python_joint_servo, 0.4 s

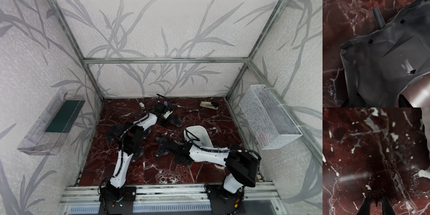R joints 56 98 53 -42 7 66, 178 -77 17, 14 -2 -99, -20 -98 -1, 13. L joints -28 133 99 -28 8 14, 473 21 22, 35 -34 -87, -71 -71 0, 54. Camera -82 64 912, 62 -2 -79, -2 -100 0
right.servo_j([0.969, 1.712, 0.931, -0.731, 0.126, 1.160])
right.gripper.move(0.013)
left.servo_j([-0.487, 2.315, 1.732, -0.492, 0.132, 0.251])
left.gripper.move(0.054)

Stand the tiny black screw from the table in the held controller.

right.servo_j([0.973, 1.739, 0.942, -0.734, 0.129, 1.163])
right.gripper.move(0.012)
left.gripper.move(0.012)
